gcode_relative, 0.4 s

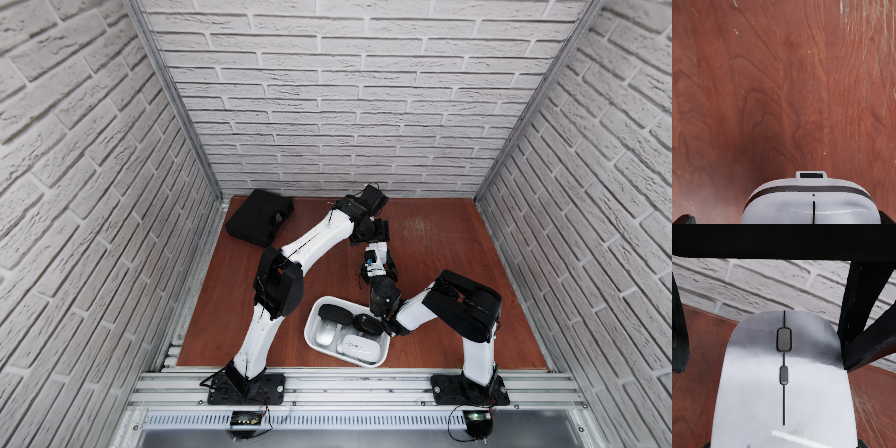R 365 -76 136, 99 -10 -3, -8 -92 39, 56. L 407 -55 166, 30 -38 -87, -8 -92 37, 78. Camera -111 83 882, 63 -2 -78, 0 -100 2

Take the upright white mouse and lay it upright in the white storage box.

T1 G91 G1 X0.0 Y0.0 Z0.0 A0.0 B0.0 C0.0 S40.7
T2 G91 G1 X-0.1 Y0.1 Z-0.8 A0.1 B0.1 C-0.1 S78.9
